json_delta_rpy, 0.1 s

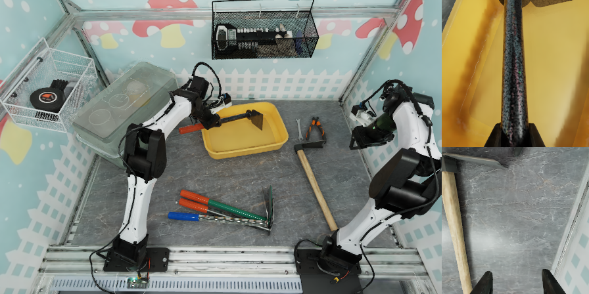R 345 -440 173, 16 3 -99, 19 -98 0, 41. L 504 57 100, 28 -48 -83, -86 -51 1, 22. Camera -123 35 829, 57 0 -82, 1 -100 0

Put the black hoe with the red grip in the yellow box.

{"left": {"position": {"x": -1.0, "y": -0.4, "z": -7.2}, "grip": 0.00}}
